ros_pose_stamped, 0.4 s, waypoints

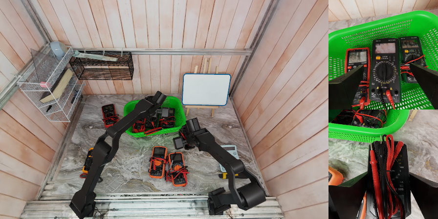R 324 -195 90, 50 15 -85, 28 -96 0, 60. L 480 0 140, 58 1 -81, -7 -100 -6, 86. Camera -116 -59 907, 63 -1 -78, -1 -100 0
right_pose: {position: {x: 0.3242, y: -0.1950, z: 0.0904}, orientation: {x: -0.953, y: -0.137, z: -0.267, w: 0.040}}
right_gripper: {position: 0.0603}
left_pose: {position: {x: 0.4800, y: -0.0003, z: 0.1399}, orientation: {x: -0.952, y: 0.044, z: -0.304, w: 0.020}}
left_gripper: {position: 0.0856}

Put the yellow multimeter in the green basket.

right_pose: {position: {x: 0.3468, y: -0.1845, z: 0.1370}, orientation: {x: -0.953, y: -0.133, z: -0.270, w: 0.041}}
right_gripper: {position: 0.0200}
left_pose: {position: {x: 0.4475, y: 0.0477, z: 0.1372}, orientation: {x: -0.952, y: 0.043, z: -0.304, w: 0.019}}
left_gripper: {position: 0.0860}
